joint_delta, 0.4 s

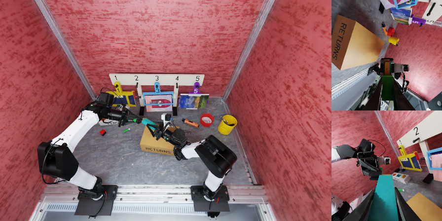R joints 40 98 33 76 -18 35, 305 24 230, 51 85 16, 78 -38 -50, 34. L joints -10 90 78 -48 59 -53, 320 100 257, 10 -89 -45, 36 -39 85, 20. Camera -125 -63 881, 63 0 -77, 1 -100 0

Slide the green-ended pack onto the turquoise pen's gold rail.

R500500500501503500466 L494506496520497493480
